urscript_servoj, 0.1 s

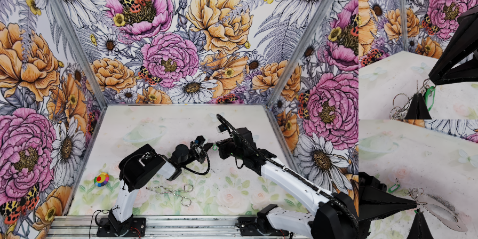R joints 27 69 46 -16 -5 0, 315 -131 170, 65 42 -63, 50 -86 -5, 1. L joints -46 118 47 70 14 -1, 329 -99 138, 51 -86 -2, -86 -51 1, 2. Camera -138 58 886, 65 0 -76, 0 -100 0
servoj([0.4648, 1.2101, 0.7949, -0.2827, -0.0859, 0.0077]) # right
rq_move(252) # right
servoj([-0.8082, 2.0645, 0.8259, 1.2294, 0.2362, -0.0158]) # left
rq_move(250) # left

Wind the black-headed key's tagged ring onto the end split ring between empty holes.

rq_move(255) # right
servoj([-0.8076, 2.0639, 0.8236, 1.2315, 0.2393, -0.0156]) # left
rq_move(255) # left
